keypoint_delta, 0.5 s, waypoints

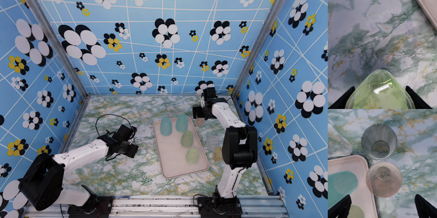R 229 749 565, -1 91 42, 100 0 2, 91. L -194 813 379, 15 92 35, 92 0 -40, 72. Camera 876, -1 77 64, 100 1 0

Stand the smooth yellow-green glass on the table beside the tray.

R500532515495501501504500501 L500502501518500491482501507
